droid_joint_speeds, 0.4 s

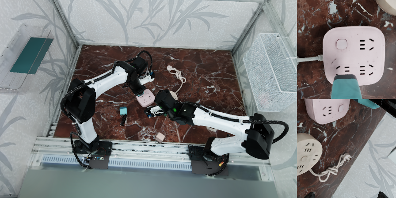R joints 62 74 49 -22 36 -79, 244 -54 169, 77 21 -60, 44 51 74, 63. L joints -34 102 79 -53 5 18, 307 78 106, 14 -19 -97, -80 -60 0, 26. Camera -173 9 922, 47 2 -88, 5 -100 1

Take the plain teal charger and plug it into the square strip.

[0.00, 0.00, 0.00, 0.00, 0.00, 0.00, 0.32, -0.04, 0.05, -0.02, 0.07, -0.04, -0.04, 1.00]
